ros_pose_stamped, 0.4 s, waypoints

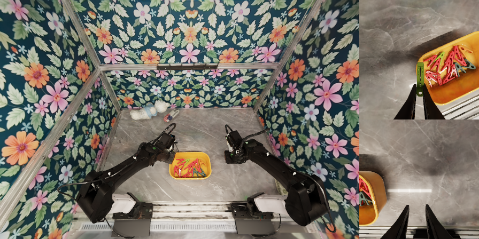R 238 -227 106, 19 0 -98, 0 -100 0, 31. L 254 124 125, 34 -20 -92, -40 -91 5, 11. Camera -109 54 904, 63 1 -77, 0 -100 -1
right_pose: {position: {x: 0.2376, y: -0.2275, z: 0.1063}, orientation: {x: 0.995, y: 0.000, z: 0.097, w: 0.001}}
right_gripper: {position: 0.0314}
left_pose: {position: {x: 0.2538, y: 0.1239, z: 0.1247}, orientation: {x: 0.960, y: -0.197, z: 0.190, w: 0.066}}
left_gripper: {position: 0.0111}

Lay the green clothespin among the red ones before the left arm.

right_pose: {position: {x: 0.2375, y: -0.2275, z: 0.1064}, orientation: {x: 0.995, y: 0.001, z: 0.097, w: 0.001}}
right_gripper: {position: 0.0301}
left_pose: {position: {x: 0.2656, y: 0.2033, z: 0.0962}, orientation: {x: 0.983, y: -0.046, z: 0.175, w: 0.035}}
left_gripper: {position: 0.0056}
